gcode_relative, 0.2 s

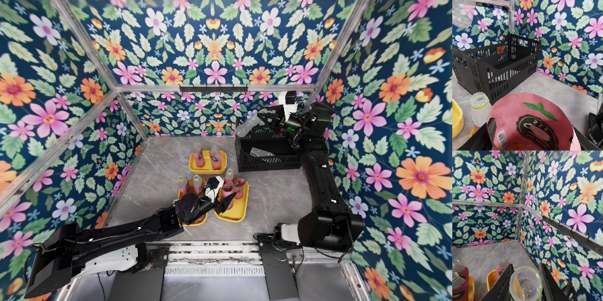R 375 -234 478, 56 83 6, 81 -56 14, 28. L 182 -84 257, 52 -84 -15, -84 -53 10, 63. Camera -56 -50 803, 63 -7 -78, -11 -99 0

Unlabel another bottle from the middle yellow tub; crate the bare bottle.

T1 G91 G1 X16.3 Y-20.7 Z-9.5 A0.3 B-3.9 C-1.8 S0.0
T2 G91 G1 X-3.1 Y-5.6 Z-5.9 A-0.7 B-1.9 C7.2 S59.3
